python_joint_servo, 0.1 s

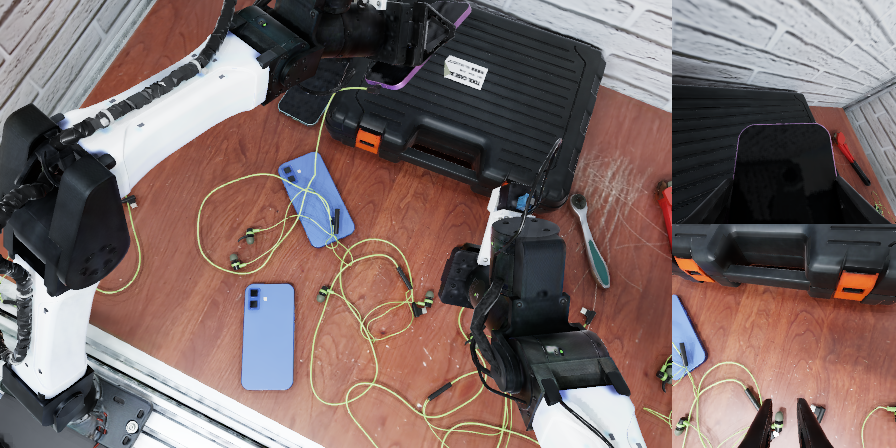R joints 31 94 63 -22 1 17, 373 -91 115, 53 29 -80, 27 -95 -16, 21. L joints -15 127 109 -10 23 -28, 595 76 207, 68 -59 -43, -29 -76 58, 72. Camera 149 1 758, 28 12 -95, 42 -91 1
right.servo_j([0.535, 1.640, 1.106, -0.383, 0.017, 0.296])
right.gripper.move(0.021)
left.servo_j([-0.255, 2.209, 1.901, -0.173, 0.404, -0.491])
left.gripper.move(0.072)

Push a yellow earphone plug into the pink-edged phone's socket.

right.servo_j([0.518, 1.827, 1.370, -0.883, 0.028, 0.542])
left.servo_j([-0.291, 2.406, 2.139, -0.392, 0.052, -0.146])
left.gripper.move(0.031)
